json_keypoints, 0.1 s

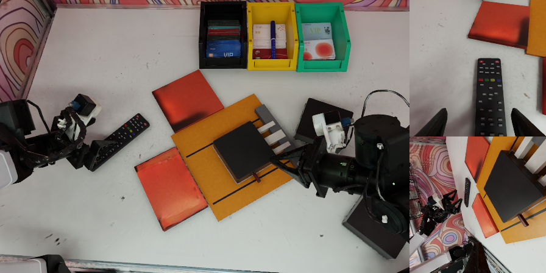R 231 -97 131, 37 80 -48, -22 -43 -88, 0. L 322 279 55, 57 -50 -65, -69 -72 -4, 73. Camera 18 3 696, 42 6 -91, 2 -100 -5
{"right": {"points": [186.8, -192.4, 188.4, 233.6, -92.6, 139.9, 229.3, -101.1, 122.4]}, "left": {"points": [253.1, 338.9, 133.3, 289.6, 244.9, 53.2, 353.6, 312.4, 57.4]}}

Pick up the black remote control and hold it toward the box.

{"right": {"points": [186.8, -192.2, 188.7, 233.7, -92.5, 140.2, 229.4, -101.0, 122.6]}, "left": {"points": [243.8, 336.0, 117.2, 273.2, 237.2, 39.8, 340.3, 303.2, 38.3]}}
